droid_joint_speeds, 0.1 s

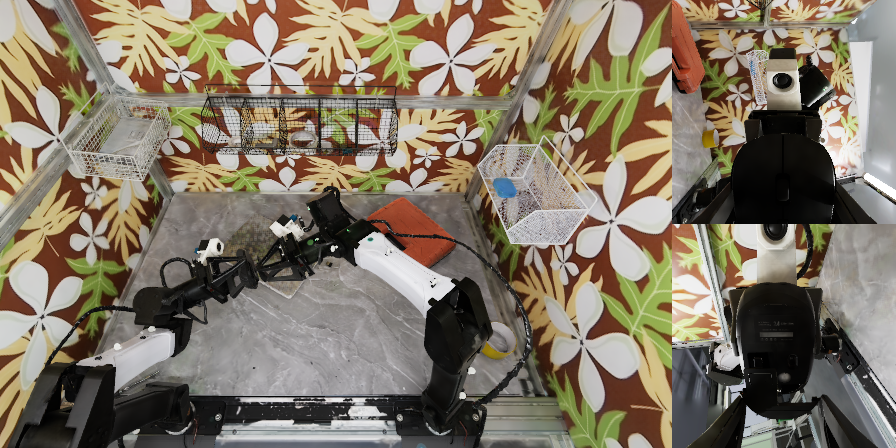R joints 39 102 89 -30 -68 48, 235 88 282, -36 90 -26, 12 -23 -97, 52. L joints -4 68 17 79 59 -112, 250 138 276, 38 -90 23, -11 20 97, 57. Camera -118 -57 882, 63 -1 -78, 0 -100 1

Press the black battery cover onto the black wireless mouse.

[-0.01, 0.01, 0.01, -0.03, 0.00, -0.02, 0.49, 0.00, 0.00, 0.00, 0.00, 0.00, 0.00, 0.68]
